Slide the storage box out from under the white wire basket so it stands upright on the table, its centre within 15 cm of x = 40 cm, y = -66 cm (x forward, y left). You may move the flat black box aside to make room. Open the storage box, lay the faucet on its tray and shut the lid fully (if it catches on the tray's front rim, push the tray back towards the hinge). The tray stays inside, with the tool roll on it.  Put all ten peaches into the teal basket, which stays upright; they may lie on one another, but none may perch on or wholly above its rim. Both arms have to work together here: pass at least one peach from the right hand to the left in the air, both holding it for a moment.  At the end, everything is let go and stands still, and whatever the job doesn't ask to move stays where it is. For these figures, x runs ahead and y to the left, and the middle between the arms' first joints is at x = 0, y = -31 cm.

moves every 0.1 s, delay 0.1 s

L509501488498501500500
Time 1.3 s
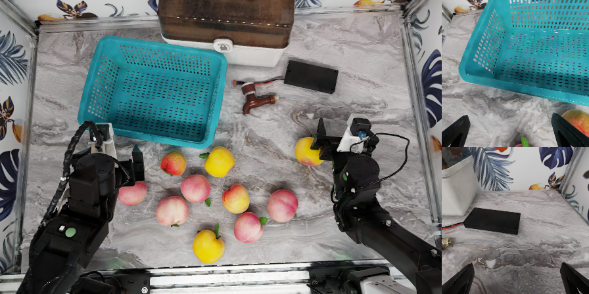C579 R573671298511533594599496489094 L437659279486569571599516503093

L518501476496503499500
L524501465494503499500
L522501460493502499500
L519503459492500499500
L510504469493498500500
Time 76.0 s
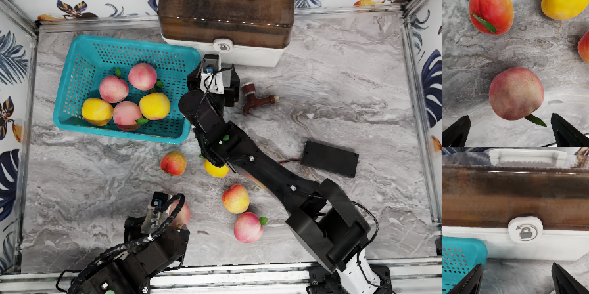C579 R497660331509527596600498491074 L464674235509592537597501474092

R513500533500504500492 L506539516
R507506530499501499495 L510535519502502498500
R501511526 L512532520503502497500
R496508517499497499500 L511519517504502497494
R496504511 L510507512504502497494
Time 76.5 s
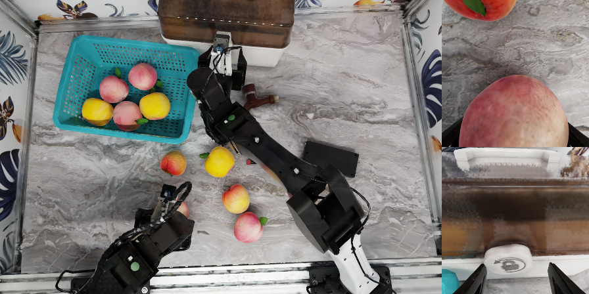C579 R502661342515528595599498485066 L464690239506594534597503475092

R497501507 L508498509503502497500
R496499505 L504498506502502498500
R496499505 L501499503
R496499505 L500499502
R496498504 L500500501500501500460
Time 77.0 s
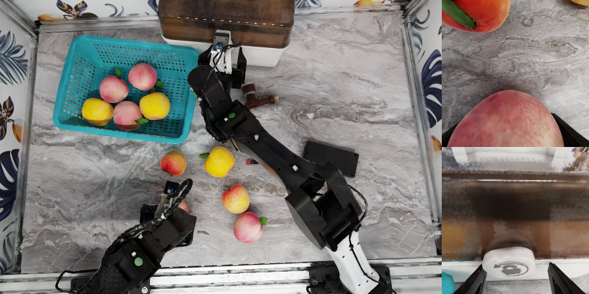C579 R502662343514528595599497486066 L467691241509592537597501474087

R497498502 L499500501500501500460
R498498502 L498487495500500500460
R498498502 L497474489500500500460
R499498502501500501478 L494461487500500500460
R499498502501500501478 L494452490500499500460
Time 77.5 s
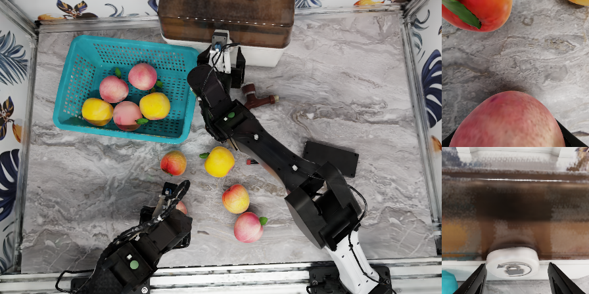C579 R501662344513529595599497487061 L466687240510592537596500473076

R500498501501501500488 L492458492
R516497500501508498500 L486462498498498503490
R530496501502514496500 L482464504497498504490
R537496500502517495500 L483466507498499504490
R549496498502519495460 L485466514
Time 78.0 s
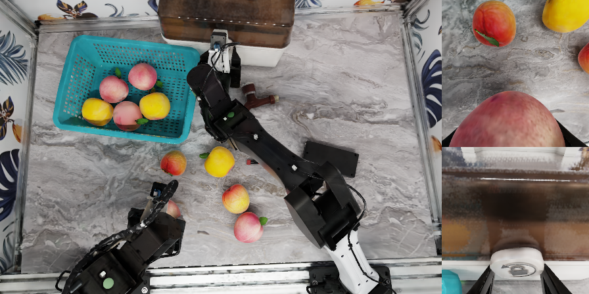C579 R500662344512529595599497488049 L464671241511592539597499475076

R562496496502522494490 L486468516498502502490
R574496494502524493490 L490477511498502502490
R572496494501524493490 L496487504498503502490
R581495493500526492490 L500497496498504502490
R575495494500525492490 L500498496498503501490
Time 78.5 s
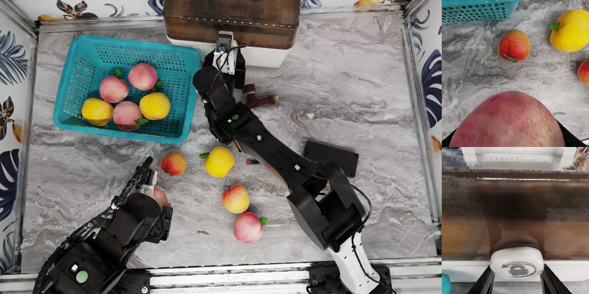C579 R504662343513527595599498487049 L459662247509592539597501476076

R583495491500524493490 L501497497
R578495492499523493490 L501496498
R586495490499523493490 L501496499
R576495492499522494490 L502496500
R579495490499520494490 L502497501
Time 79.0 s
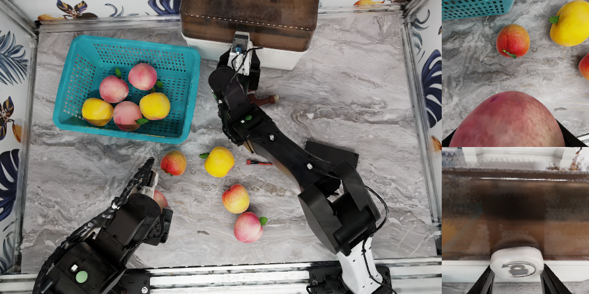C579 R514662343518526595598497483049 L459662246509593537597501474076

R583495488499519495490 L501498501
R576495489499518495490
R580495488499518495490
R579495488499517496490
R581495484499515496490
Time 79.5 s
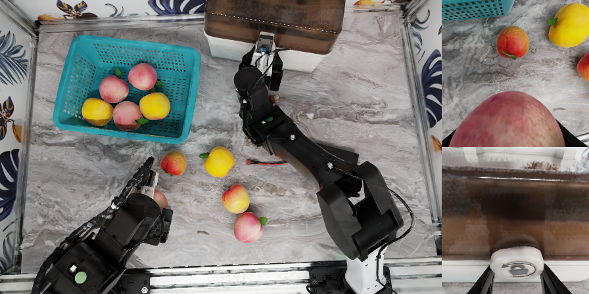C579 R528662342522526594598496479048 L459662246509592537597501474076

R582495484498514497490
R580495484499514497490
R580494484499513497490
R579494483499513498490
R576494482499512498490
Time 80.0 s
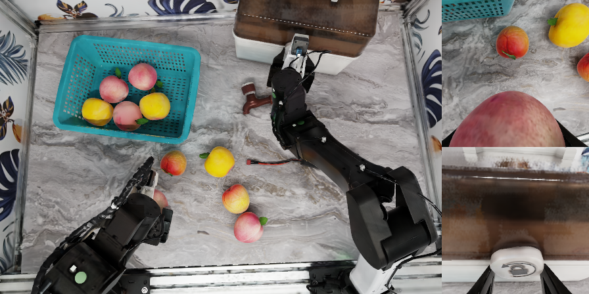C579 R547662340523527593597495477048 L459662246509592537597501474076

R576494482499512498490
R576494481500512498490
R573493481500511498490
R573494480499511499490
R573494479499511499490
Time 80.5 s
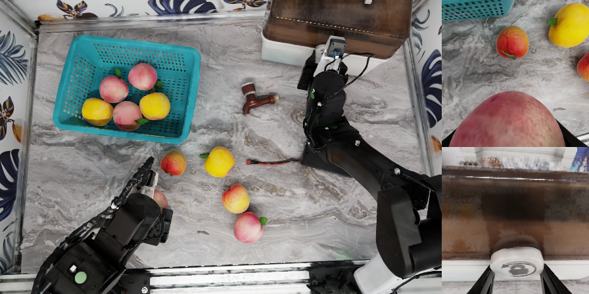C579 R565662339523528593597495478048 L459662246509592537597501474076

R570495479499511499490
R567498473498508499490
R564501466497505499490
R553501468497504499490
R538503460496500500490
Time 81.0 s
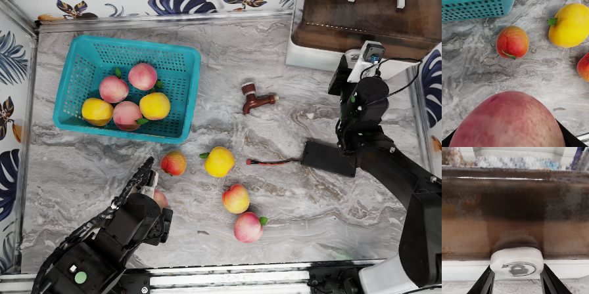C579 R583662334520529593598496480048 L459662246509592537597501474076

R524505454496494502490
R514506456496494502490
R504506454496492502490
R495505454496491502490
R490506451496490502490
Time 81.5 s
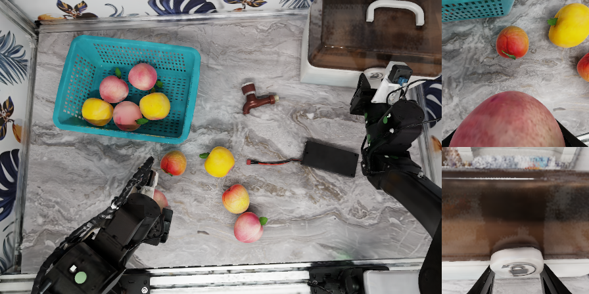C579 R592662322513531594599498487048 L459662246509592537597501474076

R488503449497489502490
R487500453499489501490
R487499458499490501490
R487497466500491501490
R487495473501492501490
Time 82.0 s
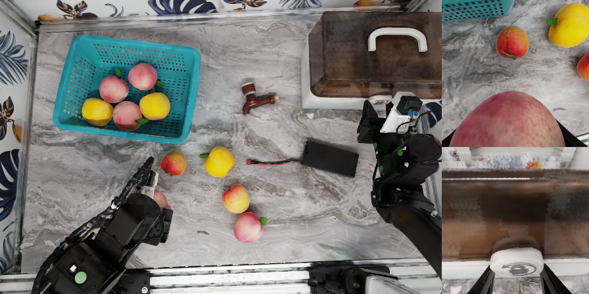C579 R593662306505532594600500494048 L459662246509592537597501474076

R487494477502492500490
R487492479503492500490
R488491481503493500490
R488490483504493500490
R488489485504493500490
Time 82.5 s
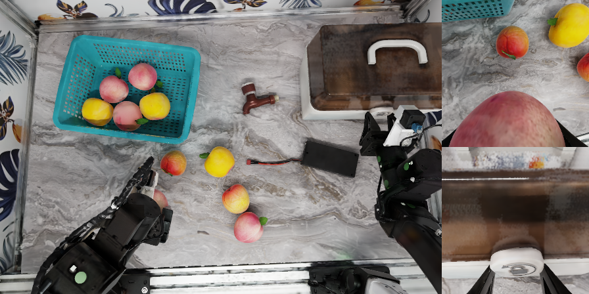C579 R593663299502533594600500498048 L459662246509592537597501474076

R488488486505493500490
R488487486505493499490
R488487488505494499490
R488486491505494499490
R489486494505494499490
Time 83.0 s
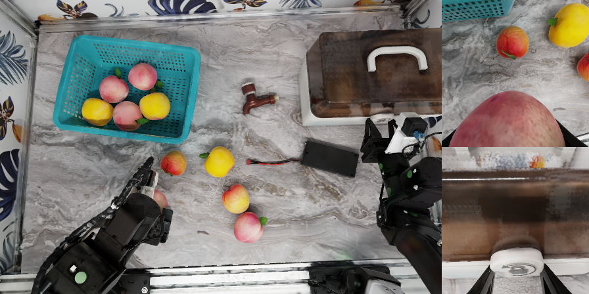C579 R593663296500533594600501499048 L459662246509592537597501474076

R489486495505494499490
R489486496505495499490
R489486496506495499490
R489487497506495499490
R492487500506496499490
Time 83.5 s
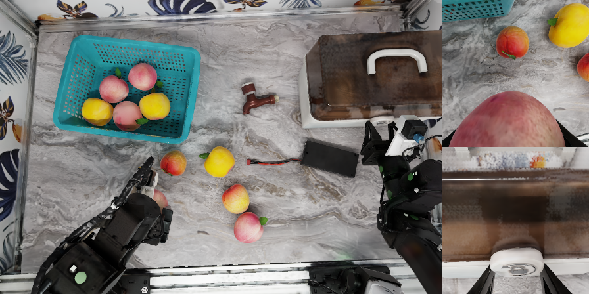C579 R592663294500533594600500500048 L459662246509592537597501474076

R493487503505496500490
R494487504505496500490
R494487504505496500490
R494488504505496500490 L501496514501504501490
R494488504505497500490 L501491529502507501490
R495488504505497499490 L502491530502508501490
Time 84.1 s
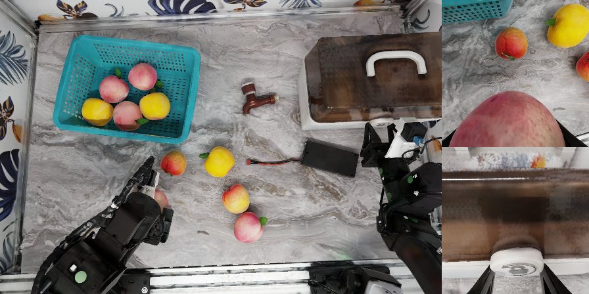C579 R592663293499533594600501500048 L459661247510592537596501472076

R495488504505497499490 L502491533502510501490
R495488504505497499490 L503491534502513502490
R496489503504497499490 L503490540502514502490
R497489503504498499490 L502493530502511502490
R498489503504499499490 L503494529502512502490
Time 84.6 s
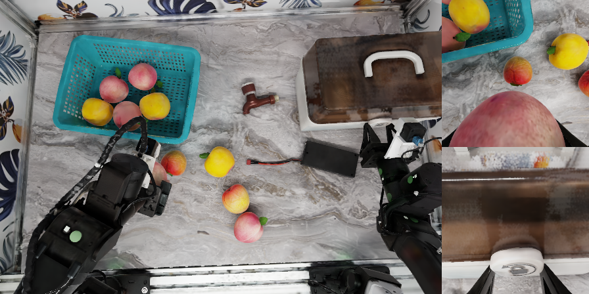C579 R591663293497533594600502503048 L459656263512591539593504463076

R500489503504500498490 L503495531502513502490
R502490503504501498490 L503493540502514502490
R503490503504501498490 L501496530502510502490
R503490503504501498490 L503499530502512501490
R503491503504501498490 L503501532502513501490
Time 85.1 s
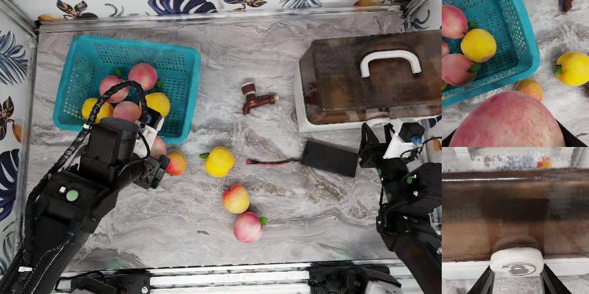C579 R590662293495533594600502504048 L459653276514591540587508452076

R503491503504501498490 L503502541502514501490
R503491503504501498490 L502503531502511501490
R503491503504501499490 L503506530502512501490
R503491503503501499490 L504508532502513501490
R503491503504501499490 L503510542502514501490
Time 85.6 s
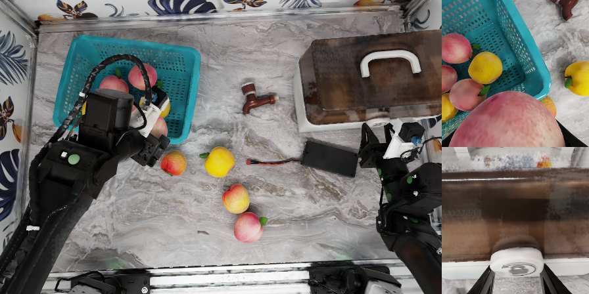C579 R590662293495533594600502504048 L459654289518590540580511440076

R503491503504501499490 L501510532502510501490
R503491503504501499490 L502513529502511501490
R503491503504501499490 L504515530502512501490
R503491503503501499490 L504517540503514501490
R503491503504501499490 L502516530502510500490
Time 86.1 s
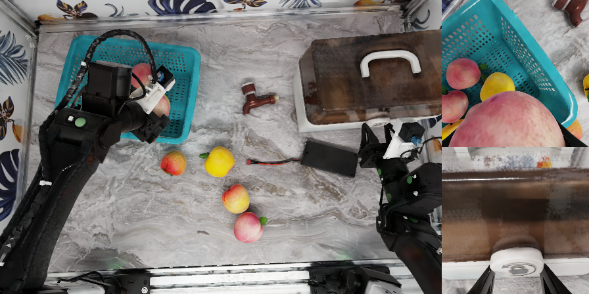C579 R590662293495533594600502504048 L459657303521589540571515431076

R504494501502502498490 L501518528501511500490
R506497499500504498490 L503518529501512500490
R508500497498505498490 L504520538502513500490
R509501497498505498490 L502520526500510500490
R509501499498505498525 L502526521500509500490
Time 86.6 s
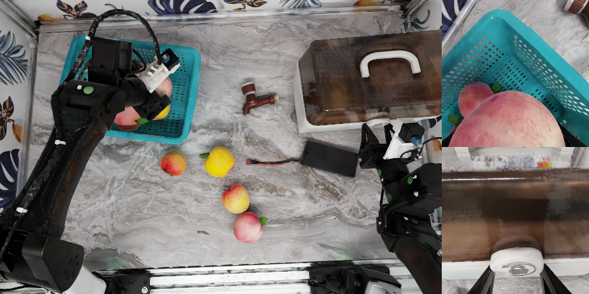C579 R590662293495533594600501505048 L459663317524588540561519423076

R509502500498505499525 L504528522500510500490
R509502500498505499522 L505529527501510500490
R510526485489506501500 L506538525501508500490
R510552472478507503500 L507544518500507499490
R509559468475507504500 L507539512499505499490
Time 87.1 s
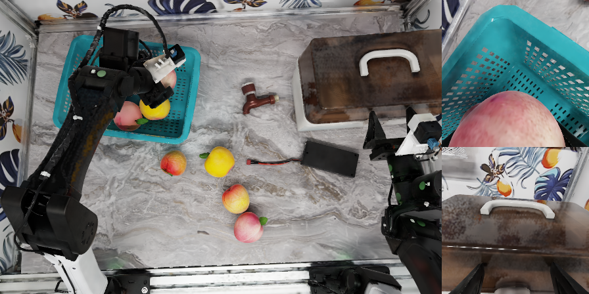C579 R589644295494512599599493507072 L460674327526588539552521417076

R509566472473507506522 L505526509500504498490
R510580479470507508522 L504512505500502498490
R510590483467507509512 L504503503501502498490
R510589484467508510500 L503502502
R510587484468508510500 L502503501
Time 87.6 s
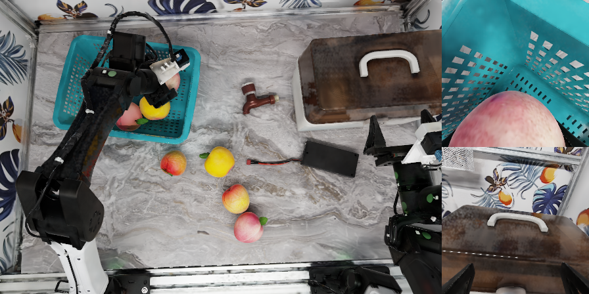C579 R589638292493506600599488507093 L460681329527589538549522416076

R511586485468508510500 L502504500
R510578485471507509500 L502504500
R507558485475503500500 L504519501
R503538484480498492500 L507534502
R500528487484496492500 L505533501
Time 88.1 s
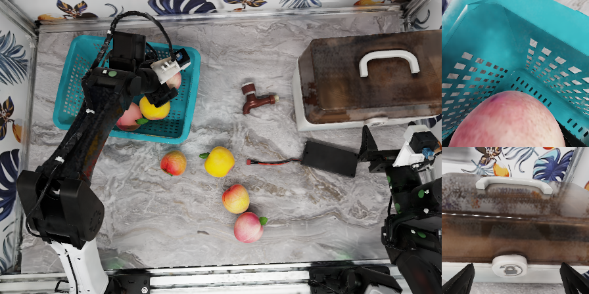C579 R591652289497523597599491505093 L461682330529587539549522415076

R498520488485493488500 L502526497
R496517490486490485500 L499516495497499500490
R494514491486487482500 L499513494497499501514
R494509492487485480500 L499513493496499501509
R493509492486485480500 L495499488496499501507
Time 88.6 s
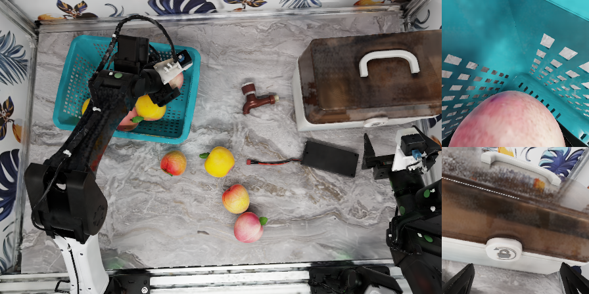C579 R593654287497531595595471512093 L462686332529587540549523416081

R492510492486485481500 L491484485496499501500
R491512492487488487500 L491479485497499501500
R492514491487489489500 L490464483498498500500
R492513491488489489500 L489451482
R493510491488489488500 L487441482500497500500
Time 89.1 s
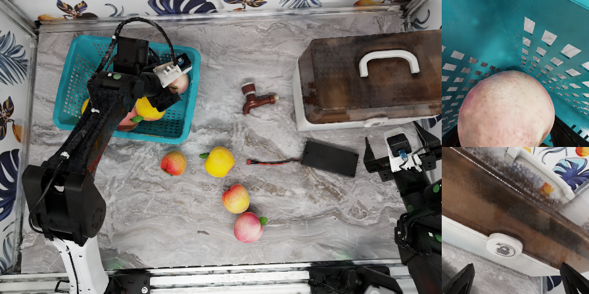C579 R593653287494537593583450525093 L461685328529588537549520415085

R492508491488487486500 L492441481498490499471
R492508491488486483500 L499446480496483498471
R492508490487485482500 L506457482494477498485
R492509489487485481500 L510465484494474498500
R492509488486485481500 L515471485494473498500
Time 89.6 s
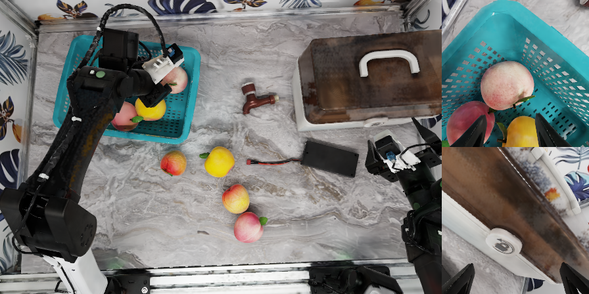C579 R593652287493542590564433537093 L461671324525589537561515422056

R492510488486485480500 L514474486494472498500
R492510487486485480500 L512475489495470498500
R493510487485485480500 L510477491495470499500
R494511486485486480500 L510482490495469499500
R493511487485486480500 L510489490494471499500
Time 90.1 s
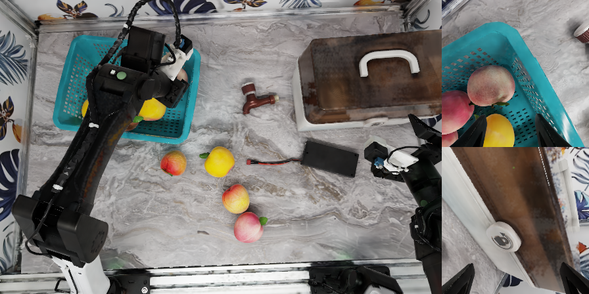C579 R593650287493549587536420548093 L470665320518591537581507442056

R492514487486489486500 L505498490493477500500
R492515486486490488500 L502503491493479501500
R493514486486491490500 L500503492493481502500
R493512487487492491500 L501500493494482502500
R492511488488493493500 L502498493496484502500
